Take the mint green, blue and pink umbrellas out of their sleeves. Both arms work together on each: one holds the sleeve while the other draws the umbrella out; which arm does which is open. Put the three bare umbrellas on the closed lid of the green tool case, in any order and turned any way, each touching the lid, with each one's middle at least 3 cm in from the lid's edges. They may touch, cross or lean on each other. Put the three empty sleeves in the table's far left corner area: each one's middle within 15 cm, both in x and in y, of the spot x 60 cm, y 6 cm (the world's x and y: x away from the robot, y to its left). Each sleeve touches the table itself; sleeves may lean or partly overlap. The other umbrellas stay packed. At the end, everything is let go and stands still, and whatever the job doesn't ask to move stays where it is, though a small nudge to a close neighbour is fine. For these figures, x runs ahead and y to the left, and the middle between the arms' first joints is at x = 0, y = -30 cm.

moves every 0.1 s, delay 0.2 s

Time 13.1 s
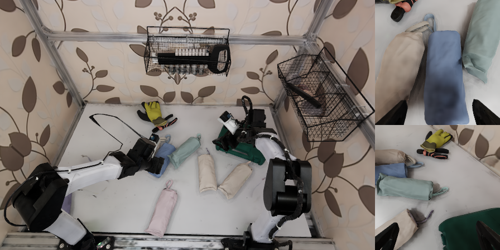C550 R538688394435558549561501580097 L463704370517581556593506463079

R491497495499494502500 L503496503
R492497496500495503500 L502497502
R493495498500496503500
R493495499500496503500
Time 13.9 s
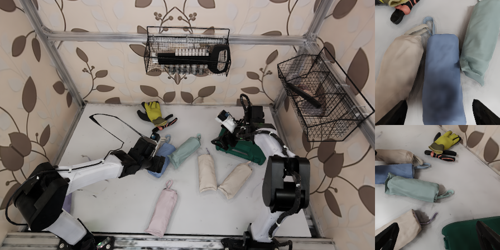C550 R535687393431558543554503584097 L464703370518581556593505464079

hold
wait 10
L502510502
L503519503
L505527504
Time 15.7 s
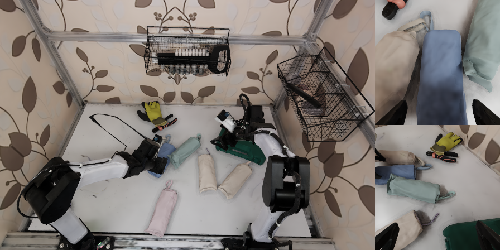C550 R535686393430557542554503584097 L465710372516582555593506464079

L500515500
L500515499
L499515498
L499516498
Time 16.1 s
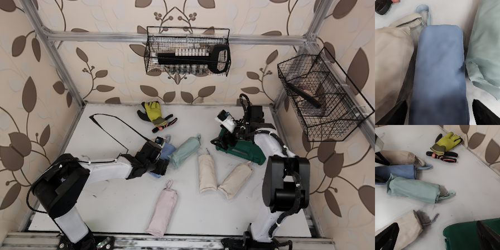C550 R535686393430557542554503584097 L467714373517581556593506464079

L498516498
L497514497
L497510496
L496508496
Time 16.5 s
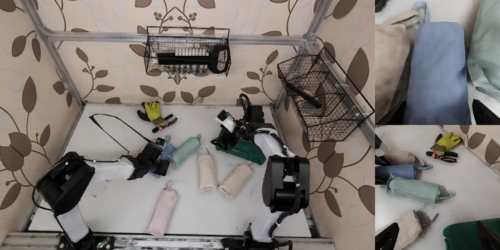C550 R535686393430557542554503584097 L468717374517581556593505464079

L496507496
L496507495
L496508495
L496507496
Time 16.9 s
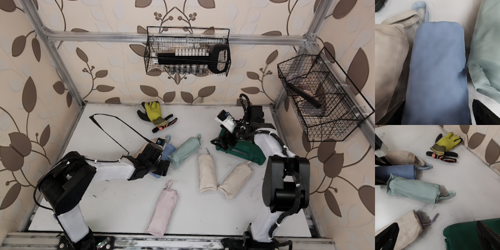C550 R535686393430557542554503584097 L468718374517581557593505464079

L498504498
hold
hold
hold
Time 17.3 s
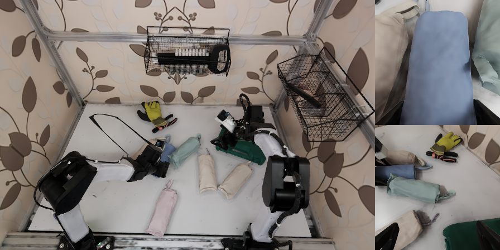C550 R535686393430558542554503584097 L467719373517581556593505464079

hold
hold
R498500500501499500500 L499501499500499500494
R496500499501498500500 L499500499500499500494
R491499497500496500500 L500500500500499500488
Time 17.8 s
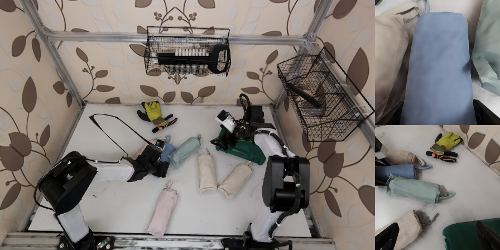C550 R535686393430558542554503584097 L467719373517581556593505465078

R486499496500494500500 L501499500500500500488
R481499494500492500500 L501499500500500500488
R480501493499491501500 L501498500500500500488
R480503491498491501500 L501492500500500500488
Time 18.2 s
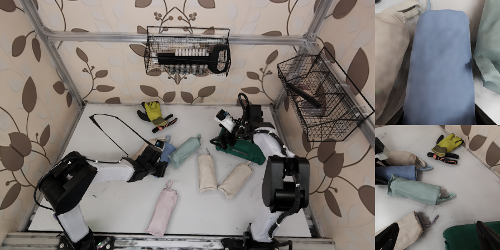C550 R533685393429557542551501586097 L466720373516581556594505465062

R480503491498491501500 L500486501500500500488
R481502490498491502500 L500471501500500500488
R481501491498491502500 L500456501500500500488
R484501492498492502500 L501448501501500499488
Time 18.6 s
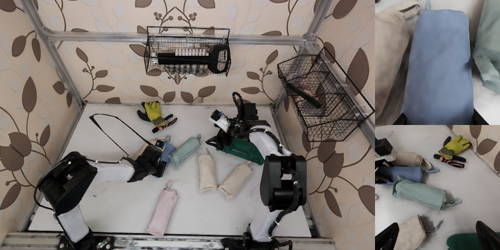C550 R528685392427558537546500589097 L466719372516582556594506465052

R483501491498491502500 L502440505503504497494
R481501489498490502500 L503437508504508496494
R479500489498489503500 L502447510504515496494
R478501488498489503500 L499457512504522496504
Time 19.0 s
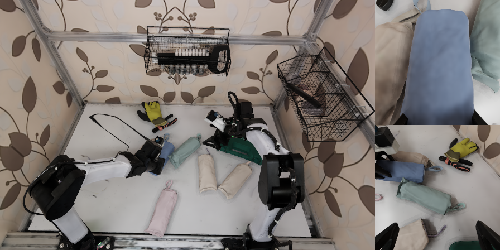C550 R524684391426558532540500592097 L466711371514584553593507464051

R478501488497489503500 L497468512504527496500
R478501488497490502500 L499471511504530496500
R478500488497490502500 L504468511506533495500
R479500488497490502500 L508465512507535493500
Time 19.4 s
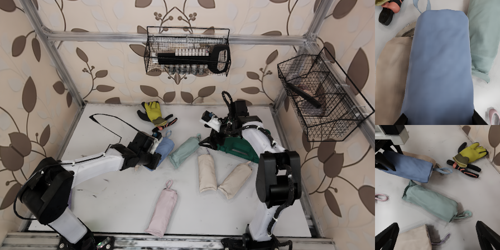C550 R518684390423558526532500595097 L462705373522585547586506450051

R479501488497490503500 L509465513507535493500
R480501488497489503500 L508468512507536493500
R479502487497489503500 L507474510505536494500
R479501487497489502500 L505478507504536494500
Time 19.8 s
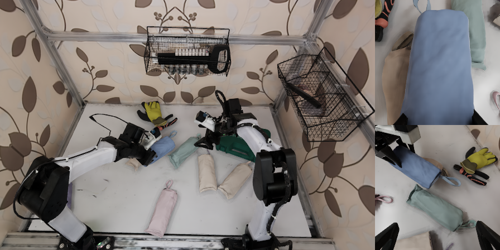C550 R512683389421559520525499597097 L460701377535585539570504429051

R479501486497490502500 L504479505503536494500
R479500487496490502500 L504477503504536494500
R480501487496490503500 L504476502503536493500
R479502487496490503500 L503477500503536493500
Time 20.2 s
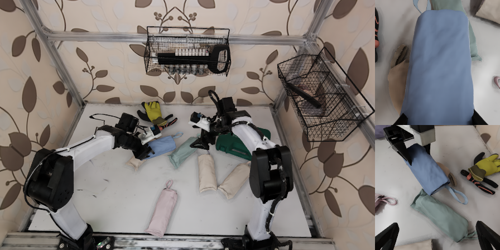C550 R506683387420559514516499599097 L459700381545585527547503412051

R473510487496491502500 L502479498502534492500
R465516488496492502500 L501480496501532492500
R462521491496494502500 L502482492500525492500
R466522495497497502500 L504482491500518492500
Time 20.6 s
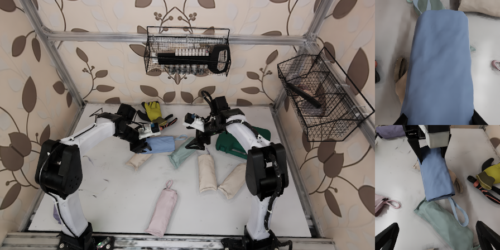C550 R500683385419559507508500600097 L459697385551585514519504402051

R473521499498499502500 L505482489499512492500
R480520500 L506482493499508491500
R484521500497501500500 L506482496500506491500
R488520498497501500500 L506483498500505491500
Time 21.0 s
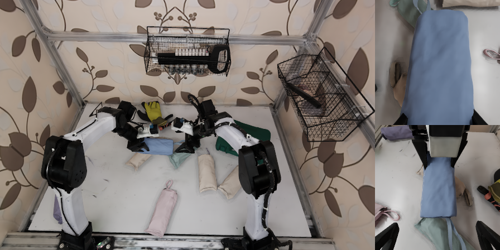C550 R489687384418557502503500600097 L458697384552585505504503400051

R490519497496501500500 L506485498500503492500
R492518497496501499500 L506488499499502493500
R491517497497501499500 L505493498499501495500
R491518496497501499500 L503496498499501497500
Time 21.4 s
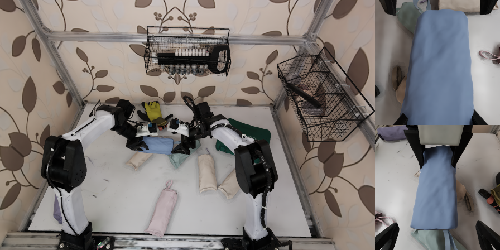C550 R485690384417556503503500600097 L459694384556583503500504400051

R491518496497501499500 L501499499
R493518496496500499500
R496516497496500499500
R498514497496500499500
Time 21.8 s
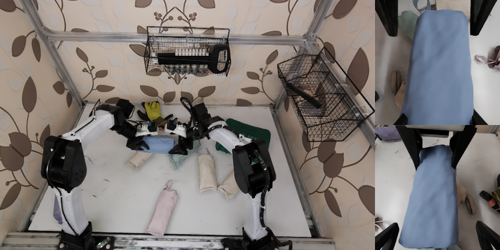C550 R482691384417556504504499600097 L460693384559581502499503400051

R499511497497500499500
R499510496
R499510496
R499510496
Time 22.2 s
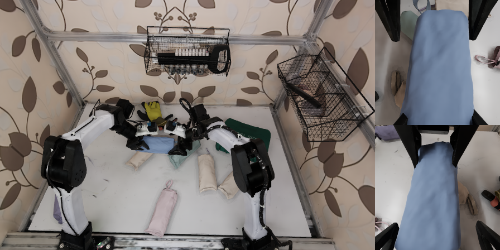C550 R482693384418557503504500600097 L460693384559581502499503400051

R500509496
R500506498
R500502499
hold
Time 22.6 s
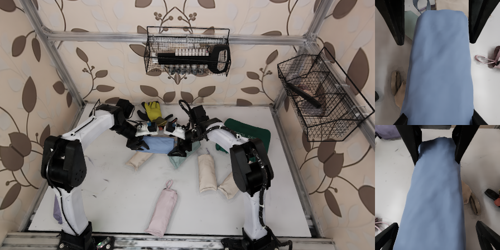C550 R482695384418557502504502600097 L460693384559581502499503400051

hold
hold
R500499498500500500460
R500499495500500500460
R500499495500500500460
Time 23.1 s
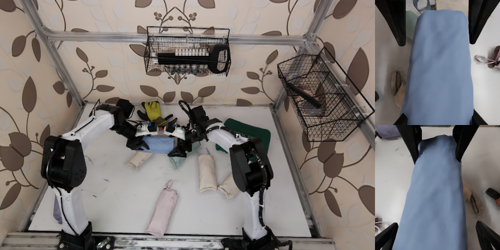C550 R482695383418557502504503600089 L460693384559581502499503400051

R501496499501501500460
R502494500501501500460
R502494500501501500460
R504493500501501500460 L498499500
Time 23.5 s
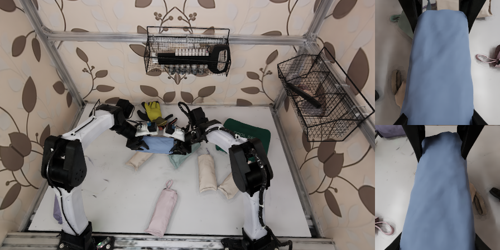C550 R481697382418558501503503600058 L460693384559581502499503400051

R507493500 L496499500
R518494500 L484499500
R529494499 L473499500
R542493499 L460499500
R552493501 L453498499
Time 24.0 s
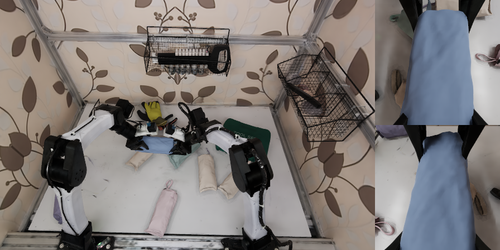C550 R482697382418557500502503600057 L458693384559581502499503400051

R558492501 L449499497
R561492502500504499490 L445500496497498502500
R562491504499509498490 L445503497497496503500
R556489505501512499490 L454506495496496503500
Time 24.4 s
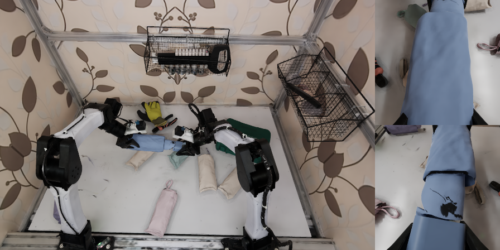C550 R492697381417556499500503600054 L447692387561579505500507400051

R542482503503514501490 L466510499496495503500
R534475504506517503490 L471511504496492502500
R531471510508521504490 L471513510496489502500
R533471516509524504490 L469514513495487502500
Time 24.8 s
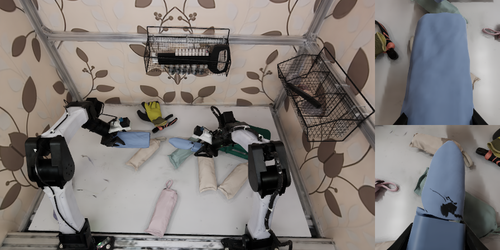C550 R512701382421561508517509598054 L432691389560579510508507401051

R536472522509526503490 L469514516496485502500
R536473524509527503490 L470514517496484502500
R536473523509527503490 L470514517496484502500
R536473523509528502490 L469515518496483502500
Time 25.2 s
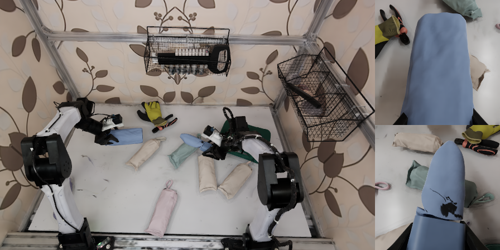C550 R523700382426562527540508591054 L423692393559579517521506402051

R538471524509528502490 L468515519496483502500
R539471525510528501490 L467515519496483502500
R540471525511528501490 L467514520496483502500
R541471524511528500490 L467515520496482503500
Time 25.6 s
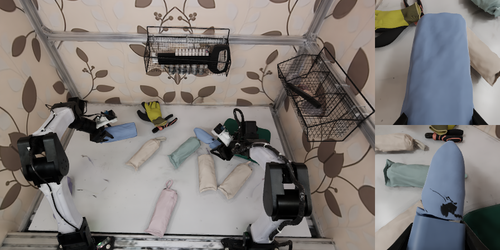C550 R535700384438563546564508576054 L414694399556579526536505407051

R541470524511528500490 L467516519496482503500
R542469525511529500490 L466516519496482503500
R543468524512529499490 L465516520496482503500
R545468524512529499490 L464516520496482503500
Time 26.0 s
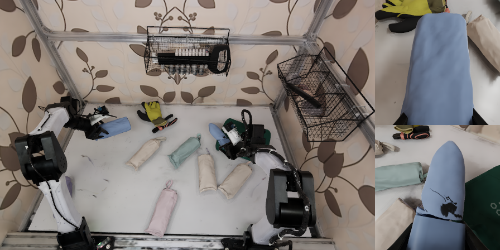C550 R546700387454565560583508555054 L405695405552579534550504414051

R546467524512530498490 L465516520496482503500
R547466524513530498490 L465516520497481503500
R547465523513530497490 L465516520497481502500
R548465523513530497490 L464515520497481502500
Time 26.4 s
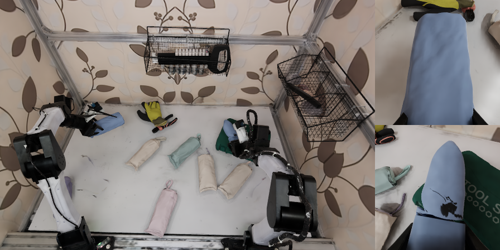C550 R558699389474566570595506530054 L396697411546579541564504423051

R549464523513531497490 L463515522497481503500
R550462524514531496490 L463515521497481503500
R550461525514531496490 L463515521497481503500
R551460527514531496490 L463516520497481502500
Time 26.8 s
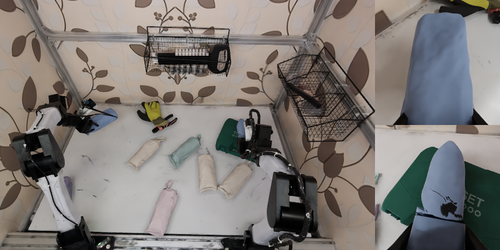C550 R569700390496568573600503503054 L386698417539579548575503434051

R546471527514527496490 L464519520497481503500
R541483525513523496490 L465523518497481503500
R530495520513516496490 L473531513497485503500
R521498518513511496490 L479535509497489503500
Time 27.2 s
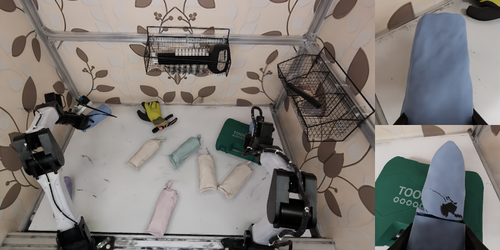C550 R580699392516567572597501478054 L378700423531579553585502447051

R515496516513507496490 L484536506498492503500
R513492517513505496490 L487536502497494503500
R512487518514504496490 L489535499497495502500
R511484518513503496490 L490533498497495502500
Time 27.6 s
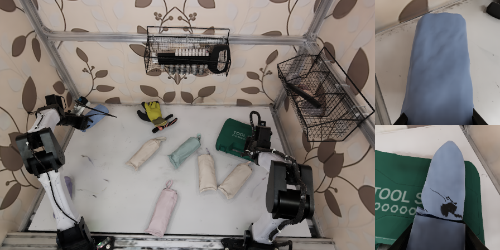C550 R583708392523568570595500469054 L374705426526579555589503454051

R510486515511503497490 L491531497497496502500
R510488513509503497490 L492529497497496503500
R510490511508503497490 L492529497496497503500
R510493509507502497490 L493529497496497503500
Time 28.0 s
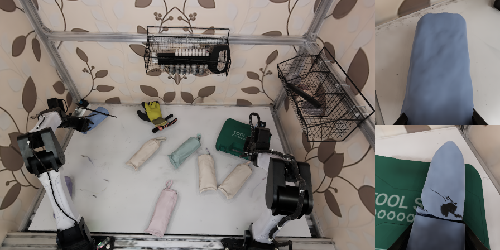C550 R584708395524564573595501468054 L373710426526579556589503455051

R509494508507502497490 L493529496496497502500
R509494507506502497490 L493526496496497503500
R509494506505502497490 L493523495496497503500
R508494505504502498490 L494521495496497502500
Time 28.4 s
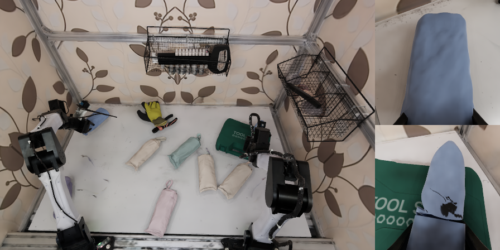C550 R584708396524561575595502468054 L373713427526579556589503455051

R508495504503502498490 L494521495496497502500
R508494504503502498490 L494521494496497502500
R508495504503502498490 L495519494496497502500
R506495503502502498490 L496513496497498501500
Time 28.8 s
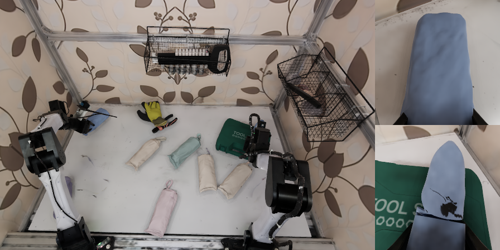C550 R585708396525560576595502468054 L372714427525579556589503455051

R505495502502501498490 L497504499
R502495502 L498498501
R502495502 L499498501
R501495502
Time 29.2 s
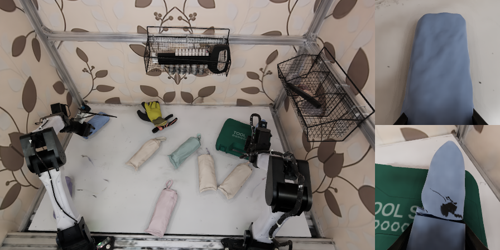C550 R586708397526560576594501466054 L371718425523581554590503457051

R500495502
R500495502
R500496502
R500496502
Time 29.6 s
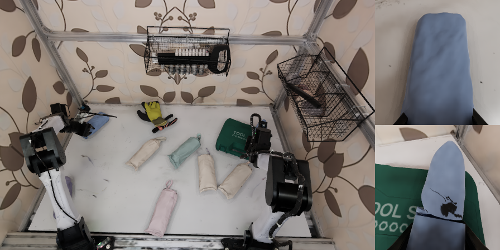C550 R586708397527559576594500466054 L371718425523581554590503457051

R499496502
R499496502
R499496502
R500497502
R499497501
R499498501
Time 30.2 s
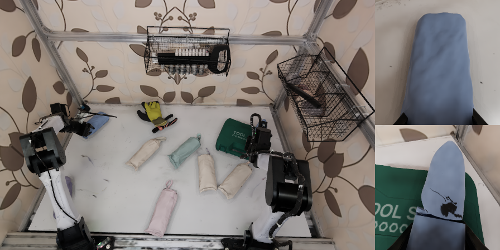C550 R587708397527559576594500466054 L371718425522581554590503457051

R499498501
R500498501
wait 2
R499496500500500500514 L500497500500500500520
R499493500500500500512 L500494500500500500520
R499477499500500500511 L500478499500500500513
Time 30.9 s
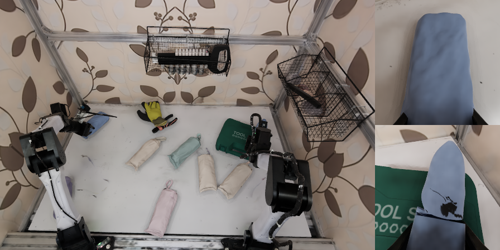C550 R587708397527559576594500466054 L371718425523581554590503457054

R498464497 L500462498
R493460494498496501500 L508452494
R488467490495492501500 L517445490501501501500
R481492485490488502500 L531454484501502501500
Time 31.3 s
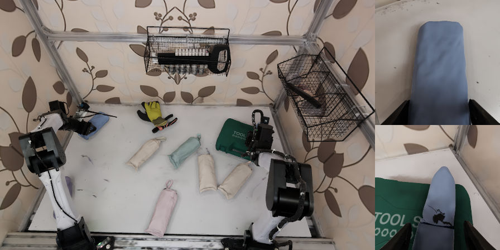C550 R587697399528553580594501466065 L371714426523582553590502457070

R476510485487484502500 L541461483502503501500
R473519486487482502500 L549475482502504501500
R472519487489481502500 L550485484502504501500
R472514488491481501500 L545488486503503502500
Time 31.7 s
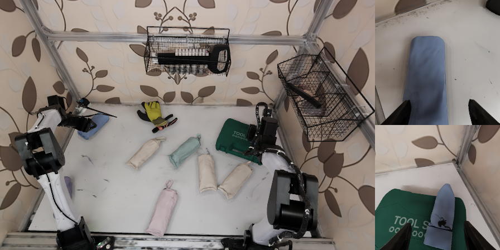C550 R584687399522551583596501474065 L378704421524582552590501456070

R472513488492481501500 L542486488504502503500
R476515487491484501500 L529482494506501503500
R475517487491484502500 L529480494507501503500
R474517486491483502500 L532481493507501503500
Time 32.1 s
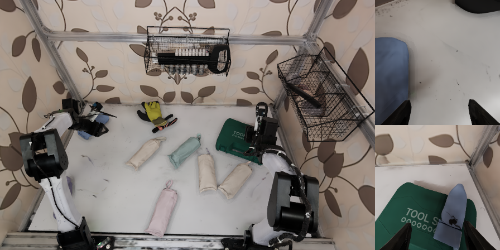C550 R579687399510551585599500488065 L394706415528584547587498451070

R472516486491482502500 L538484488506501503500
R476515486491485502500 L531484492506501502500
R475515486491484502500 L533484493506501502500
R473514486491483502500 L533484493506500502500
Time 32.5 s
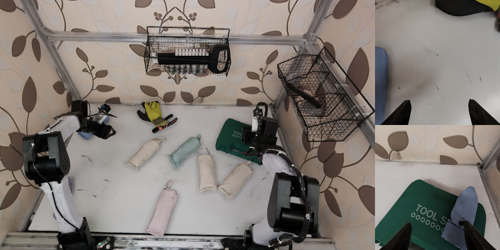C550 R575687399500552585600499500065 L405706412529583547586499449070

R471512486492481502500 L537486489505500502500
R474511487493484502500 L530485491505501502500
R473509488493483502500 L532484492506501502500
R472508488493483502500 L532485491506501501500
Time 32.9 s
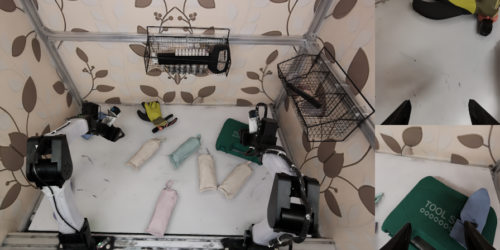C550 R570688398490554584599498513065 L416706409530584546584500446070

R470507488493481502500 L537487487506501501500
R474508488493484502500 L531486491506500501500
R474509488492483502500 L532486491506500501500
R472511487492482502500 L532485492506500501500
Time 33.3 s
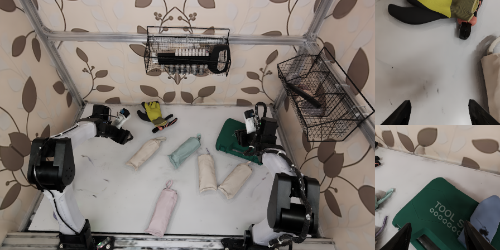C550 R565687398480553582597498525065 L427706405531584545582500443070

R470511487492481502500 L536486489506500501500
R473514487491484503500 L529486491505500501500
R473516486490483503500 L531486490506500501500
R473517486490482503500 L531487490506500500500
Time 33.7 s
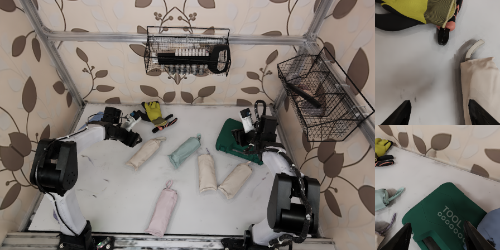C550 R560684398471552580593496537065 L439706401532584545581501441070

R471519486489481503500 L536487488506500500500
R474519486489484503500 L530487491506500500500
R473519485489483503500 L531486491506500500500
R472518484489482503500 L531486490506500500500
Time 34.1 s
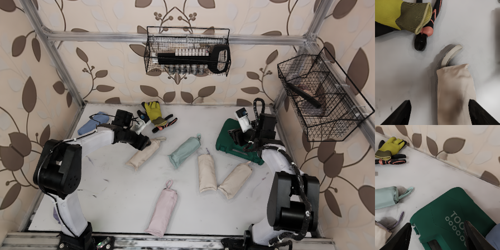C550 R555683398462552576588495548065 L450706398533584544579501439070

R471517484489481503500 L536487488505500500500
R474517484489484503500 L529487490505500500500
R474518483489483503500 L531488491505500499500
R473518482489482503500 L531488493506499499500
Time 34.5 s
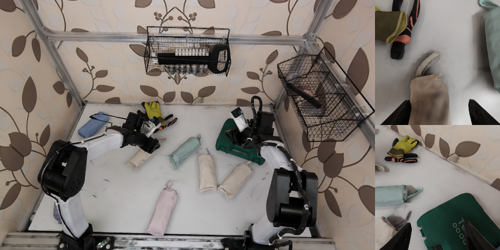C550 R550683398453553571581494559065 L461706394534584543577502436070

R471517482489481503500 L537488493506499499500
R475517482488484503500 L531488495506500499500
R476516481488484503500 L531489497505500499500
R478516482488485503500 L527492499505499499500
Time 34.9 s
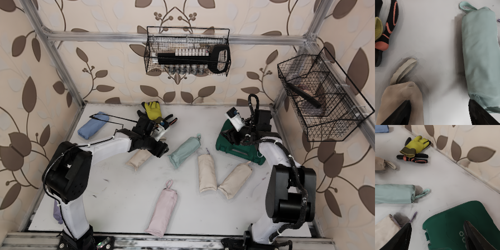C550 R545683398444554563572493569065 L473705388535583542574502433070

R478517482488485503500 L525494500504499500500
R479517481488486504500 L524495498504499500500
R480517480488488504500 L521494498504499499500
R483516481488490504500 L515494499504499499500
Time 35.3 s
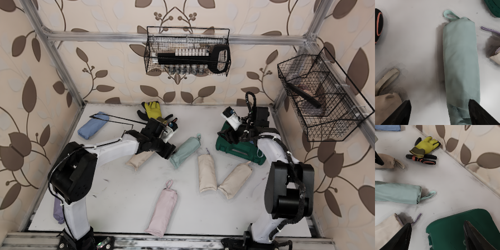C550 R541683398439554558565492575065 L480705387536583543574503433070

R484515482488491504500 L511494501503499500500
R485515483488491504500 L511494503504499500500
R486515483488492504500 L512494502504499500500
R486516483488492504500 L511495499503499500500
